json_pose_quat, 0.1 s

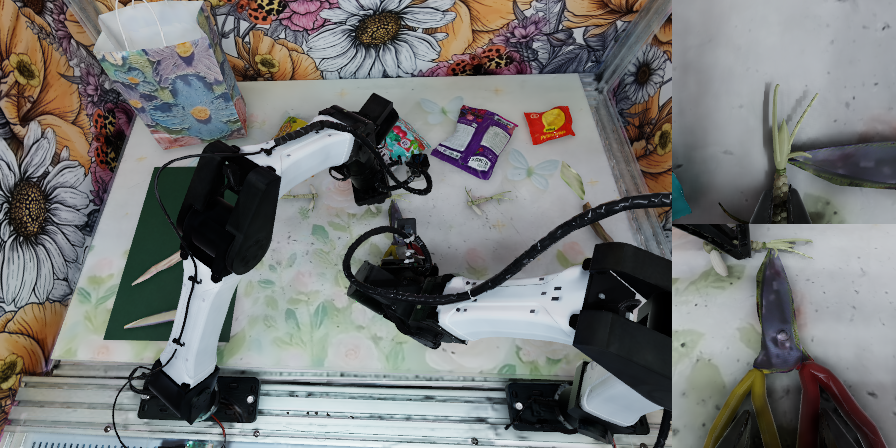R 245 -48 16, 73 -2 -68, 1 -100 5, 40. L 389 -6 14, 4 -29 -96, -99 -15 0, 10. Camera -20 30 702, 45 7 -89, 3 -100 -6
{"right": {"position": [0.245, -0.048, 0.016], "rotation": [0.020, 0.917, 0.016, 0.399], "gripper": 0.040}, "left": {"position": [0.389, -0.006, 0.014], "rotation": [0.097, 0.751, -0.644, 0.111], "gripper": 0.010}}

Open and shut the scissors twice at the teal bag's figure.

{"right": {"position": [0.233, -0.050, 0.013], "rotation": [0.022, 0.916, 0.022, 0.399]}, "left": {"position": [0.389, -0.006, 0.017], "rotation": [0.099, 0.750, -0.645, 0.111], "gripper": 0.008}}
